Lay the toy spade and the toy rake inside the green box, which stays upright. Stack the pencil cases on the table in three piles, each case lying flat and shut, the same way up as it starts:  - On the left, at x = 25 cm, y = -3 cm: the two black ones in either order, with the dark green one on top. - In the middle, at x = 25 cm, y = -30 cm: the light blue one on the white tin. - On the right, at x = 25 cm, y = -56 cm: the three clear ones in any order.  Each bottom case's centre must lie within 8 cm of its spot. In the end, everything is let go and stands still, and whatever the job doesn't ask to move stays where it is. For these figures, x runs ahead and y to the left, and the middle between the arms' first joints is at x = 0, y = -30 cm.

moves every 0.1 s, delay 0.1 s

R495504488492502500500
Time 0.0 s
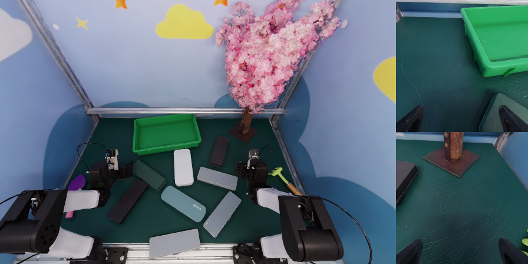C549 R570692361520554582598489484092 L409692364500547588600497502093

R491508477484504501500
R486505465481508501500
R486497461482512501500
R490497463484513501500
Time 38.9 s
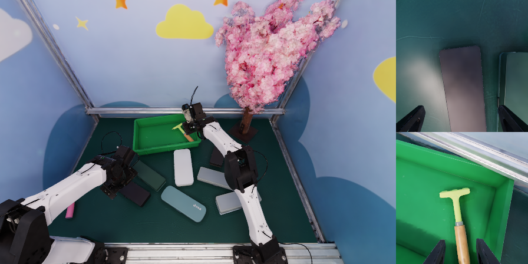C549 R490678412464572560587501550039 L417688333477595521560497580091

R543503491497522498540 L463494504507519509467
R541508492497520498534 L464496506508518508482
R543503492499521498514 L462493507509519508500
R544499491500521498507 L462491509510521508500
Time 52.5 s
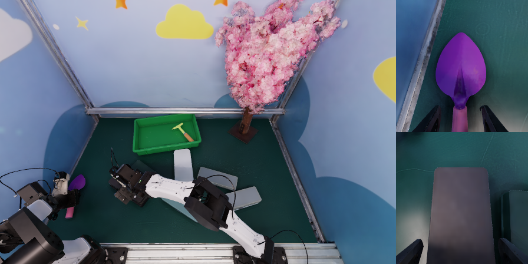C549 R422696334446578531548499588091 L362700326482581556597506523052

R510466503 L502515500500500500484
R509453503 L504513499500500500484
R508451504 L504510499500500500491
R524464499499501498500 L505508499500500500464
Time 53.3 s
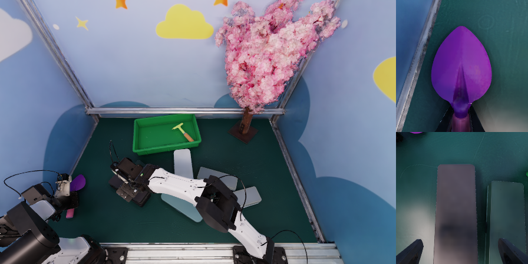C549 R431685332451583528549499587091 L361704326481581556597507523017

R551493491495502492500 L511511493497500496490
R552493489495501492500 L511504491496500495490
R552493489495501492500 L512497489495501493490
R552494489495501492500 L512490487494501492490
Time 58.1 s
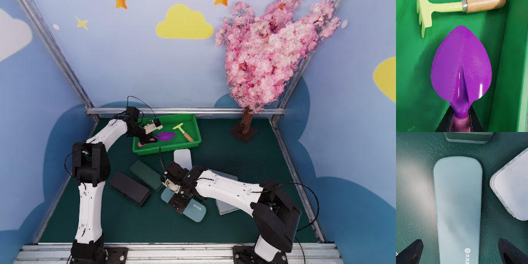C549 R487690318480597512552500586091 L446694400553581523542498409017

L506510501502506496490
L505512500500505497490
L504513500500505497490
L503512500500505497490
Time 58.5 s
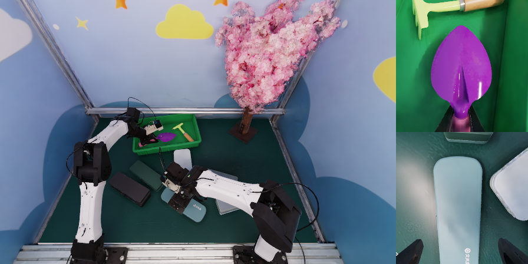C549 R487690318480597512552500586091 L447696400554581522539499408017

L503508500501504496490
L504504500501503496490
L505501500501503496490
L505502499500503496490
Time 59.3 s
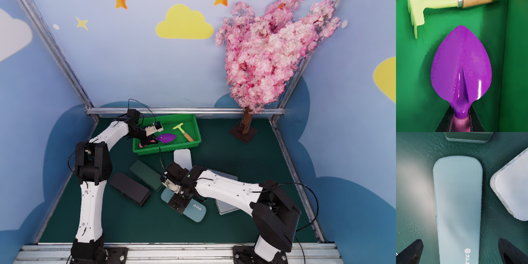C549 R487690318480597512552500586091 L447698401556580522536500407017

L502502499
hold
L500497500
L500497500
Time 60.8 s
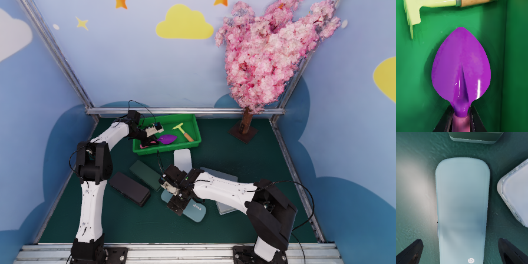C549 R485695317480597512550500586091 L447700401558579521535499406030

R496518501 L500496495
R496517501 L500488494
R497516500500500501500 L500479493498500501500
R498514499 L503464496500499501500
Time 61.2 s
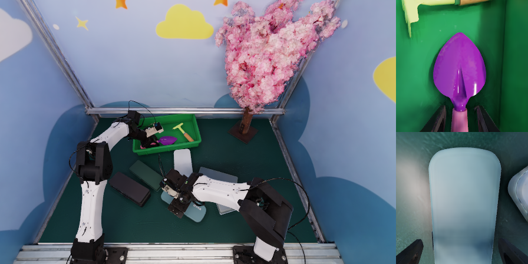C549 R485701317479597512550500587091 L447700400558579520535497407040

R499512499 L507453497501497502500
R500508499 L507458497501497502500
R500505499500500500466 L506456496502491503500
R500503499500500500466 L508456495502485505500
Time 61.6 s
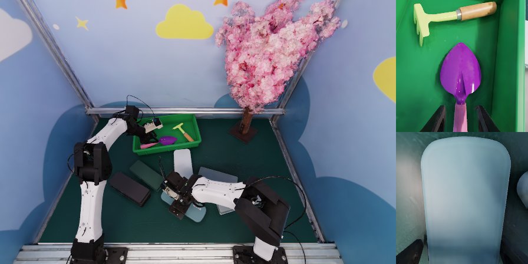C549 R485704317480597512550500587084 L447691401558579521537498407040

R502503498499500499481 L513459486501480506540
R504503497499500498482 L518461482502478506540
R506489495498500498482 L521474475500476506533
R507475494498500497482 L521485473499475506513
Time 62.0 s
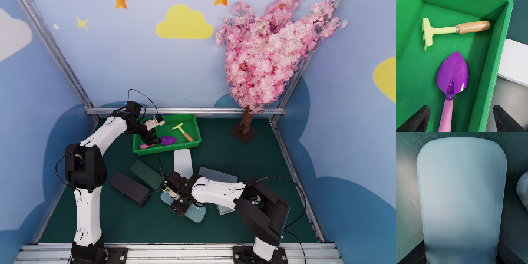C549 R485704317480597512550500587075 L453680394551581528549499413082

R507475495498500497490 L512494483500479505507
R506462496 L508498485499479505500
R505452496500501500490 L507498484500479505500
R505448497 L506497481499480505500
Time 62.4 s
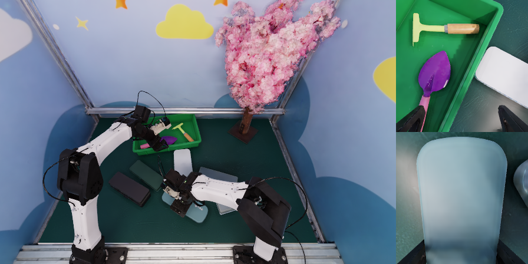C549 R487700315485598508550500587075 L459679385543585531562498422091

R513448501501504502490 L509493479500481504500
R523453503501507502490 L511491480501481504500
R531455504501508501490 L509494478500481504500
R525464505501507501490 L504495486501484504500
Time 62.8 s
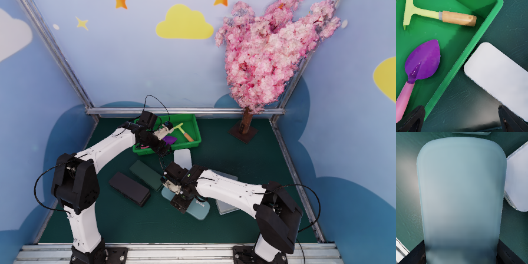C549 R490687316484598510552500585075 L463680377535588533572497431091

R528471504501507502490 L503497484500484504500
R535479501501507502490 L502498480498482505500
R545483501501507501490 L504500473497481506500
R536487498501505501490 L502498479498485505500
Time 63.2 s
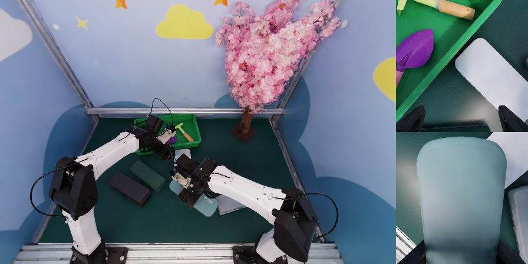C549 R499680318483598512560500580075 L467680371528590533580497440091

R534489498500503500490 L501498478499485505500
R536491499500503501490 L500499478499483505500
R544491499500504501490 L502499474498481506500
R534491498501503501490 L501498480499485505500
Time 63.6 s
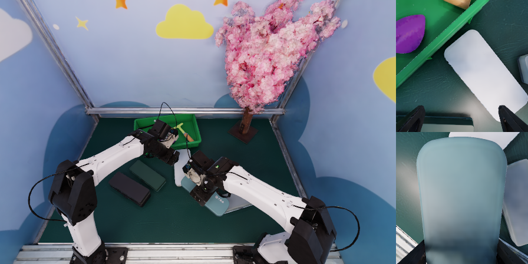C549 R511678319485598513565500576075 L470681364522592532586497449091

R532491497501502501490 L502495481500485505500
R533495496500502501490 L502493483501483504500
R543497497499504501490 L505490481502481504500
R533495496 L504489486503485503500
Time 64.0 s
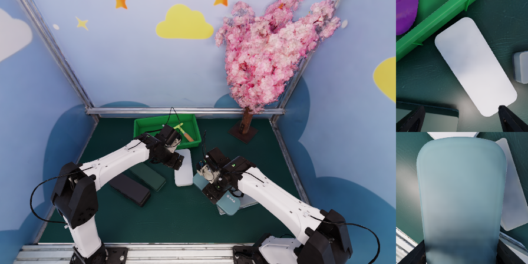C549 R522676321485598514570500571075 L474682357516594530591498459091

R530495496501501502490 L504491485502485504500
R532496496500500502490 L503494485502483504500
R541498496500502502490 L505498481501481505500
R530497496 L502500486501485505500
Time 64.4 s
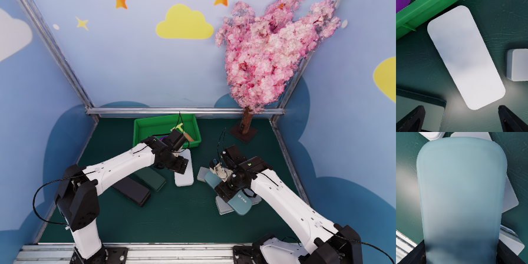C549 R534676322486598515575500566075 L478681351511595529595499469091

R527497495500499502490 L503501485501485505500
R529497496500499502490 L504503486501483505500
R539498497500502502490 L506506482500482506500
R542497499501503502490 L509511481500481505500
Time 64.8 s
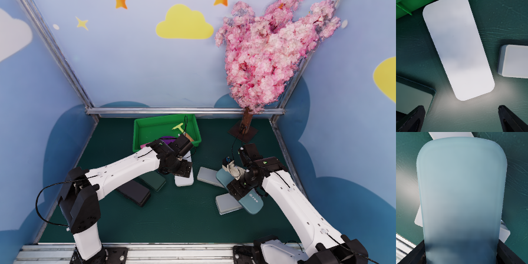C549 R546676323486598516579501561075 L482681345507596528598499480091

R537497500502501502490 L507514483500481505500
R531497501502499502490 L503514488501482504500
R524497501502498502490 L502511492502483504500
R512497500501496502490 L499507497503487504500
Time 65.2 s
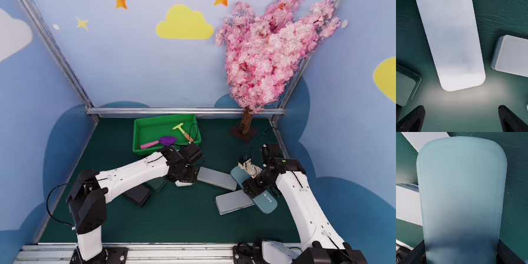C549 R560676324488598518584500555075 L487684339503597525600499493091

R509497501501497502490 L497508499503489504500
R508496501501497502490 L495510500503491504500
R510495502502499502490 L495511500503492505500
R509495502502499502490 L496513500503493505500
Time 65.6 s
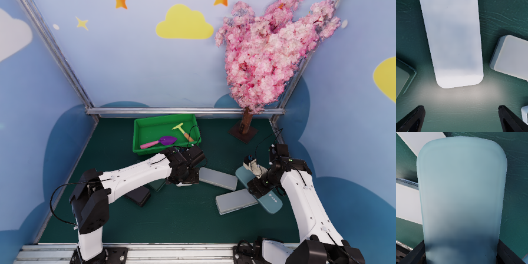C549 R565677324488598517583501555075 L488685338502597525600497501091

R507494503503499502490 L496514500503493505500
R506494503503499502490 L495513500503494505500
R506493503503499502490 L494512500503494505500
R506493504503499502490 L494513500503494506500
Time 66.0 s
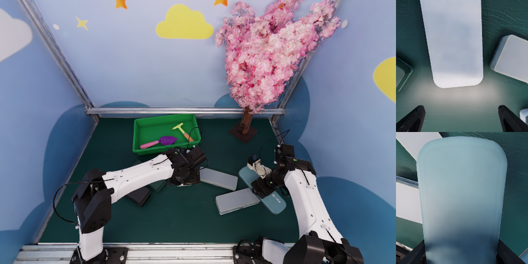C549 R569677324488598517584501554075 L489686337502597524600497505091

R504493504502499502490 L494514499503495506500
R501494503502499502490 L493513500503496506500
R498494502502499502490 L493510501503497506500
R497493502503499502490 L492509501503497506500
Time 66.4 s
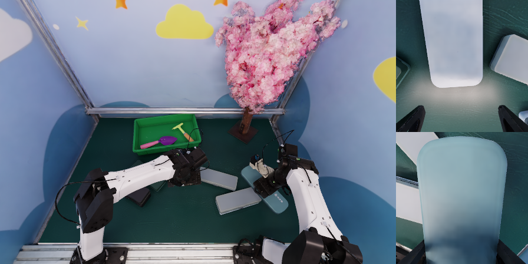C549 R571677325488598517584501554075 L489688337501597524600497508091

R497493502503499502490 L491509501503497506500
R497493502503499502490 L491509501503497506500
R498494502502499501490 L492508501503498506500
R499495501 L494505501502499504500
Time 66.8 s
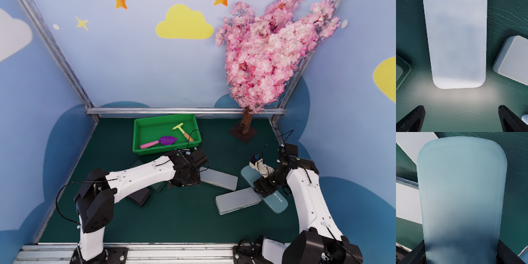C549 R570677325487597518584501554075 L488689337499597525600499510091

R499496500 L497502501
R499498499 L498500501
R500498499
hold
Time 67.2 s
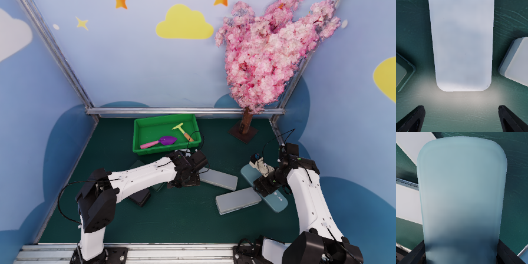C549 R570676326486597519584501554075 L487690337495596526599502510091

hold
hold
hold
L504508501501498499500
L508517504501496497500
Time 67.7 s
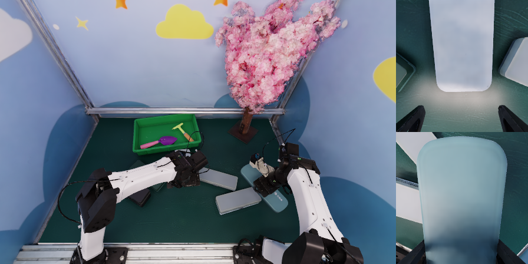C549 R570675326486597519584501554075 L487690337495596527599502510091

L508524503501496498500
L506529503501497498500
L503528501500499499500
L502525500
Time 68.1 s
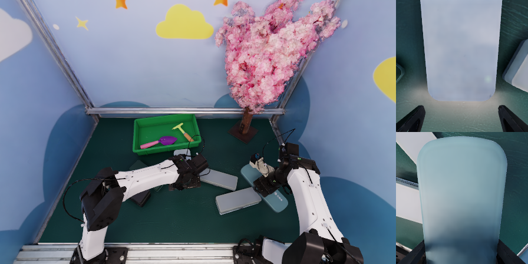C549 R570675326486597519584501554075 L488697337495596526599501513091

L502515510501499499500
L500507518502497498500
L499502519501498499500
L498498519
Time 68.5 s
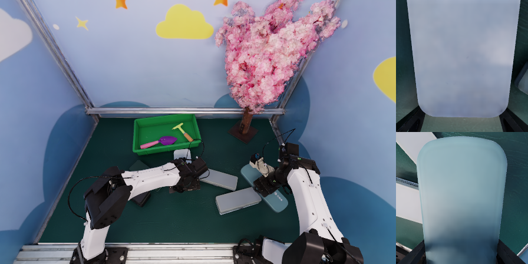C549 R570675326486597519584501554075 L487703338495596526599502514091

L499496517500500500500
L499496513
L499498510
L498498508
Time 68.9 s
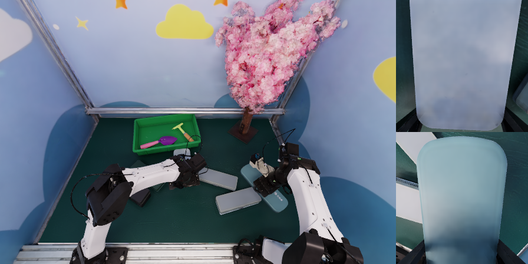C549 R570675326486597519584501554075 L487703342495596527599501517091

L499498506499501501482
L500498505499501501482
L500498504499501501484
L499498503499501501485
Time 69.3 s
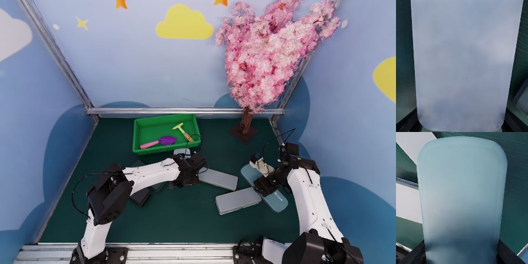C549 R570675326486597519584501554075 L487703343495596527599501516089

L501495494499502500485
L502491484500503500490
L505492476501503499490
L506492469501502498490
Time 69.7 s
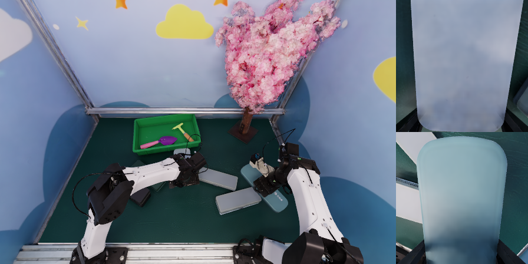C549 R570675326486597519584501554075 L486703342494596526599502516089

L506492462501501497490
L505492461501500497490
L502492460501499497490
L502493461501498497490
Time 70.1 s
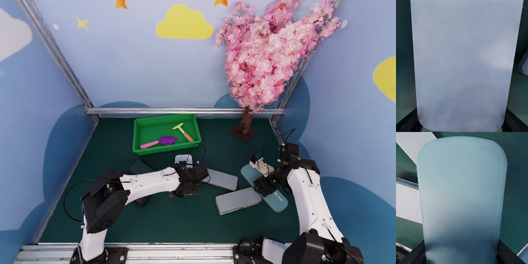C549 R570675326486597519584501554075 L488703331494596526599503512089

L501493464501497497490
L500493467501497497490
L499493473501497498490
L498493477501497498490
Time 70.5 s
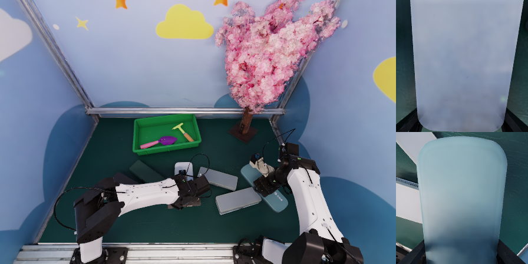C549 R570675326486597519584501554075 L488703320494596526599503511089

L500497484501497498490
L500501489501498498490
L499501493501498499514
L497501493
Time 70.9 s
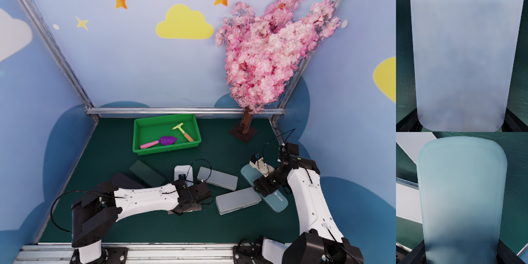C549 R570675326486597519584501554075 L488703316495596527599502513090

L493497484499499502500
L490492476498499503500
L494476480499499502500
L497460488500499500500
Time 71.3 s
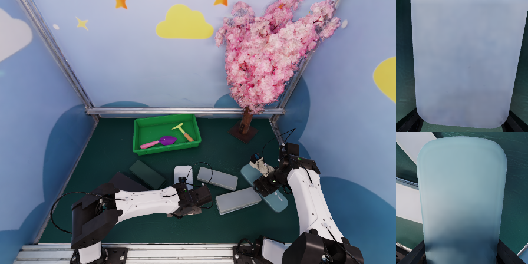C549 R570675326486597519584501554075 L487703312492596526599505512091

L502450496501498497500
L506446500502498495500
L501462498501498497500
L496478496
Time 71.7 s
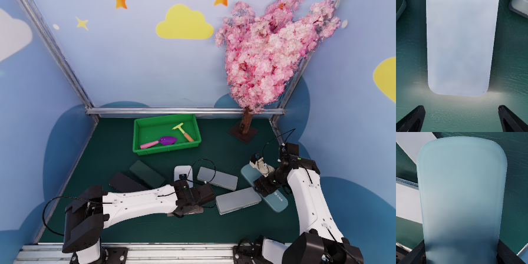C549 R570675326486597519584501554075 L490692312495596527599502512091

L493489495
L495491496
L498491497
L499491497
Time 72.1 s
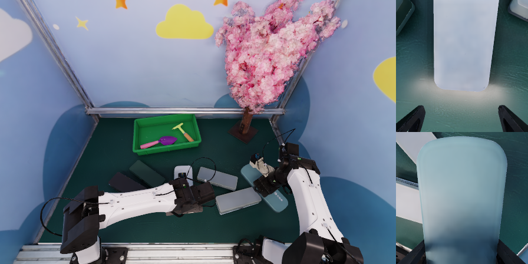C549 R570675326486597519584501554075 L489690311493596526599504513091

L500491498501499497500
L500492499501499497500
L500496500
hold
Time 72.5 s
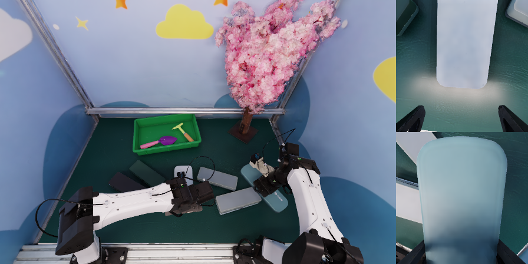C549 R570675326486597519584501554075 L488687311495596527599501514091

L500503499
L500504499
L500503499
L500503499
L500503499
L500503499
L500503499
L500503499
L500503500
L500502500
L500502500
R491501502502500500490 L493494502499499502500
R481501504504501500490 L486485503499498503500
R469501505503503500490 L473480503499498503500
R462504505502506501490 L464475504
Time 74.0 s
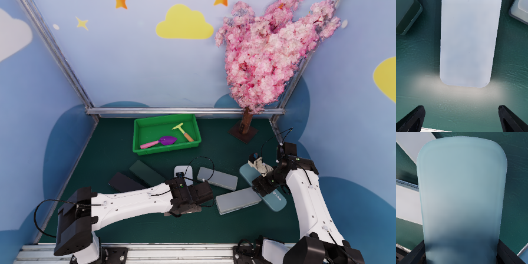C549 R567674326487597522583499555075 L486687310493596526599504514091

R469506504500508501490 L465474505500499500500
R470507506499511501490 L460476505500499500500
R468505508499512501490 L459481505
R465504510499511501490 L456486505499501500500
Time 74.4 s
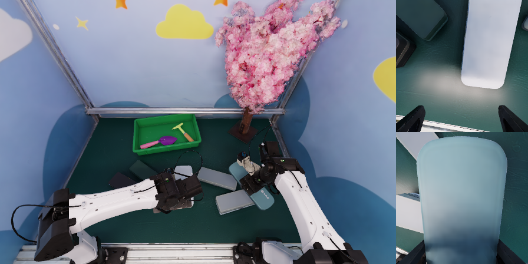C549 R555674328487596523584499554075 L476681312492596526598503518091

R464504510499512501490 L455486505
R464503511500513501490 L456487505499502499500
R464502511501513501490 L457489504499502499500
R463502511501513501490 L457492505
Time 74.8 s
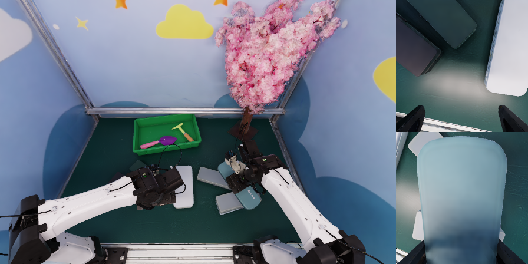C549 R542675328487597522587500549075 L462678314491596525598503521091

R462502512500513501490 L456493505500502499500
R464502512501513501490 L459494505500503498500
R463502511501513501490 L460494506501503498500
R463502511501513500490 L461495507501504498500
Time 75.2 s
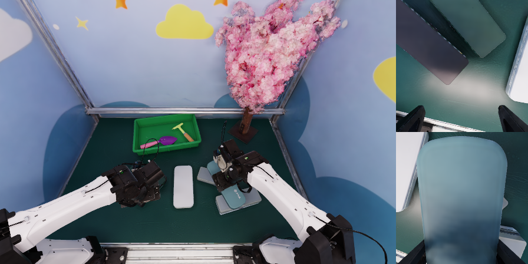C549 R530675330488597522590501543075 L447677316491597524597503524091

R463503511501512500490 L462496507501504498500
R463505511501512500490 L462495507501505498500
R464506510501512500490 L462495507501505498500
R463506510501511500490 L461495507502505498500
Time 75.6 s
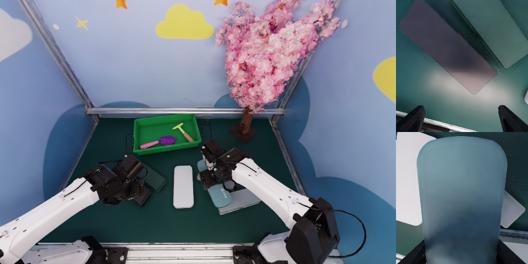C549 R518675331490597522593502536075 L433677318490597523596503527091

R463507510501511499490 L461496507502506498500
R463509509501511499490 L462496508502507498500
R464511507501511499490 L463496509502507498500
R465514508501511499490 L463495511502508499500
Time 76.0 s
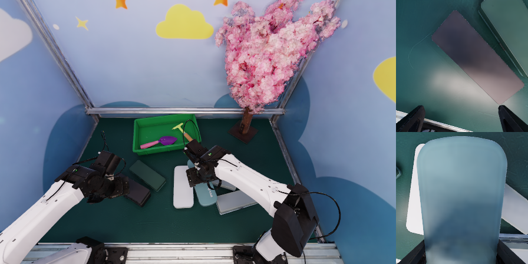C549 R505676333491597522595502530075 L418677320491597522595502530091

R464515509502510500490 L463494512503508499500
R462516511503510500490 L462493514504508499500
R473513510503508500490 L476493513504508499500
R477518509503508500490 L476492513504508499500
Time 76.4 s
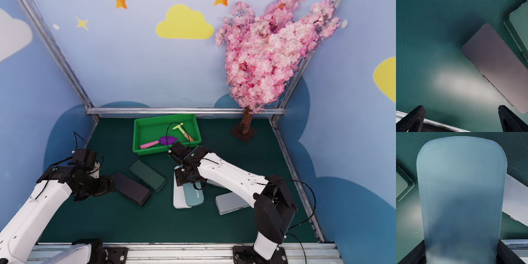C549 R493679334492597523597502523075 L404677321491597520595502532091

R482522508502509499490 L475490513505508499500
R482525508502508498490 L470488513505506499500
R481525507502507498490 L473488513506506500500
R487518506502505499490 L485489513506507500500
